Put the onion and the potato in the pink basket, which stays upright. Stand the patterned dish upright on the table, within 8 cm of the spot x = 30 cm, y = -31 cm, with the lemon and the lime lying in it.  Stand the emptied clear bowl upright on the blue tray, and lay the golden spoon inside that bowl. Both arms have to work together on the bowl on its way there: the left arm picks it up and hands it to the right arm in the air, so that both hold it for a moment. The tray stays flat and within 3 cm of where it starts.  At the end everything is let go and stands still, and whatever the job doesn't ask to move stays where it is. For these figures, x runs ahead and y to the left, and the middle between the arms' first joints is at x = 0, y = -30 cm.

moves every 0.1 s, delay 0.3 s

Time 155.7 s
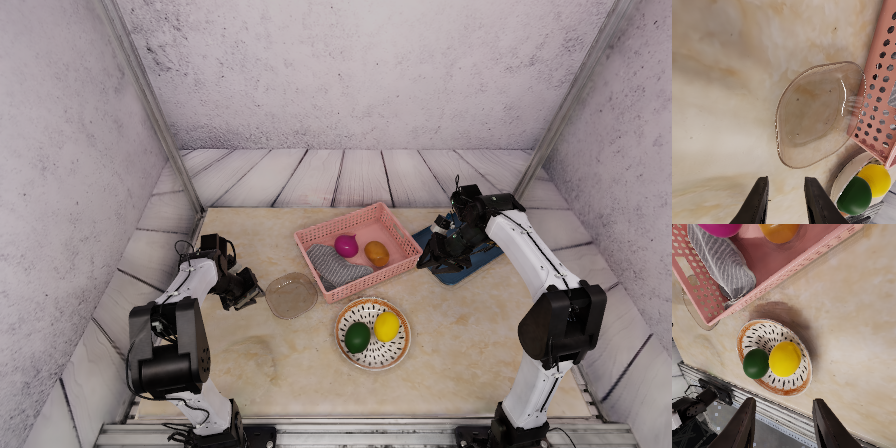C548 R558679371453588501588547493040 L448707365542588523577453543024

hold
L503509499500498500500
L505518499500496500500
L507524500500495500500
L508523505501495501500
L508520511503496502500
L507520513503497502500
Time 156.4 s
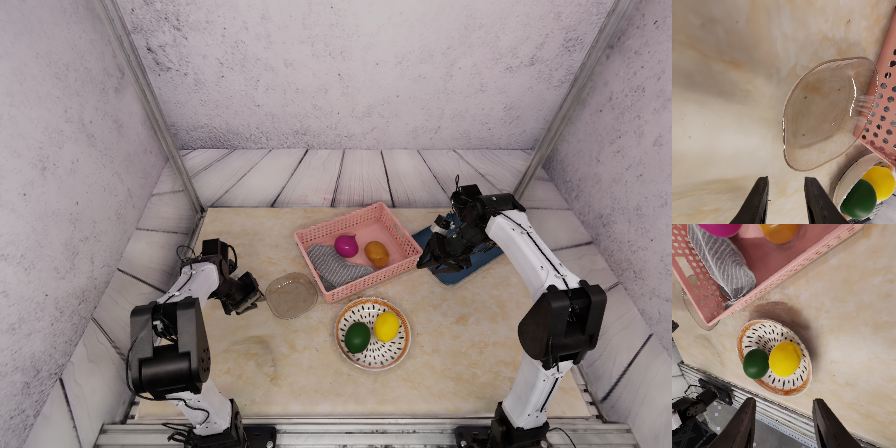C548 R558679371453588501588547493040 L449711363542588522576453545024

L505520513502497502500
L505520513502498502500
L504518512501498502500
L503515510501499503500
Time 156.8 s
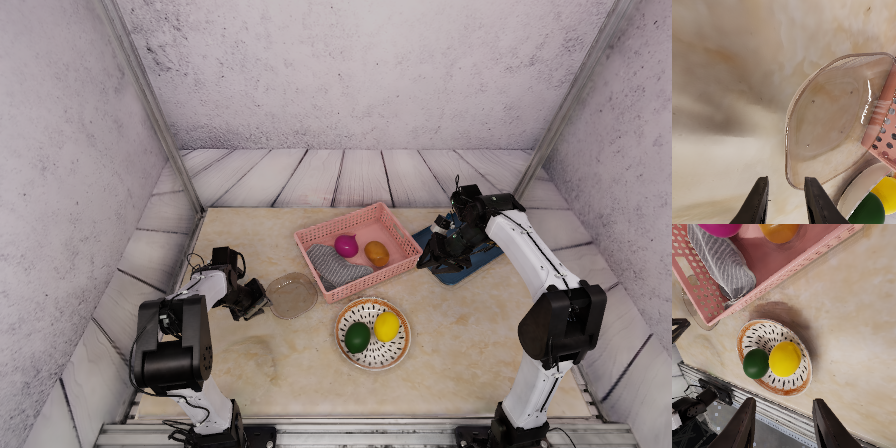C548 R558679371453588501588547493040 L453718364542588523574452547024

L501510508501499503500
L499506505501499503500
L498504503
L498504502
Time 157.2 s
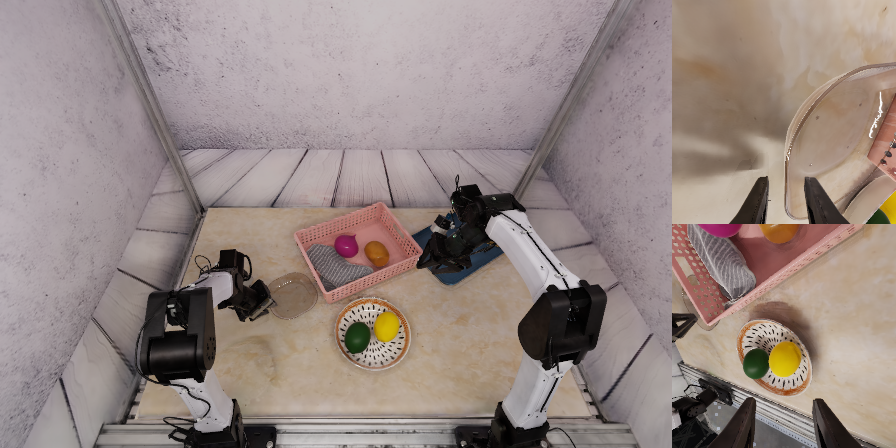C548 R558679371453588501588547493040 L455723366542588524574452547024

L498504501500499502495
L498504501500499502495
L499504501499499502494
L499503501499500501494
